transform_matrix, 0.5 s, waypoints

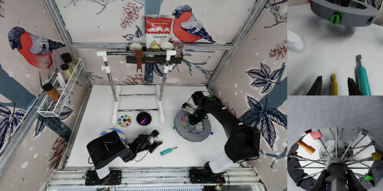R 298 -261 131, 2 1 -100, 59 -81 1, 32. L 201 -30 59, 39 -83 -39, -87 -47 14, 39. Camera -93 87 894, 63 -2 -77, -1 -100 1
right matrix: 0.809 0.588 0.019 0.298 0.588 -0.809 0.006 -0.261 0.019 0.006 -1.000 0.131; gripper: 0.032
left matrix: 0.301 -0.871 0.389 0.201 -0.288 -0.471 -0.834 -0.030 0.909 0.139 -0.393 0.059; gripper: 0.039

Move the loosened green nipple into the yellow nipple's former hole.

right matrix: 0.809 0.588 0.019 0.297 0.588 -0.809 0.007 -0.261 0.019 0.006 -1.000 0.131; gripper: 0.000
left matrix: 0.087 -0.970 0.227 0.247 -0.357 -0.244 -0.902 -0.093 0.930 -0.002 -0.368 0.105; gripper: 0.040
